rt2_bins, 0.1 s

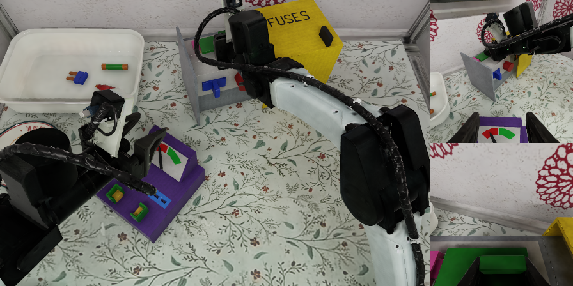R 596 -31 161, 88 24 -41, 28 -96 2, 40. L 299 113 251, 79 -55 -27, -58 -82 0, 49. Camera 15 5 708, 49 -1 -87, -1 -100 0

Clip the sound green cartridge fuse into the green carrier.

0 128 128 128 128 128 128 255 128 128 128 128 128 128 121
